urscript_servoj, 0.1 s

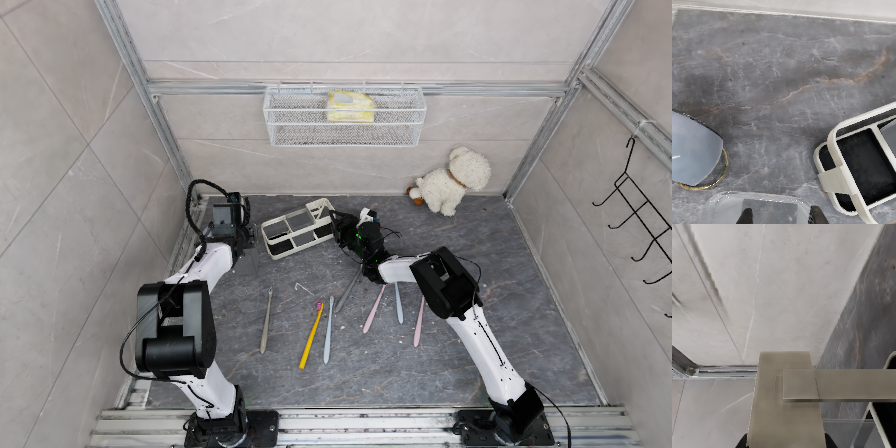R joints 34 149 95 52 -2 90, 564 82 99, 81 59 -3, -2 -2 -100, 33. L joints 3 96 62 -9 -2 -2, 466 336 143, 72 6 -69, 10 -100 1, 24. Camera -122 86 885, 64 -1 -77, -1 -100 1
servoj([0.5962, 2.6058, 1.6651, 0.9130, -0.0399, 1.5782]) # right
rq_move(167) # right
servoj([0.0490, 1.6825, 1.0905, -0.1635, -0.0330, -0.0266]) # left
rq_move(192) # left

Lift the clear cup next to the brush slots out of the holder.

rq_move(202) # right
servoj([-0.0847, 1.7322, 1.1633, -0.1304, -0.2380, -0.2098]) # left
rq_move(191) # left
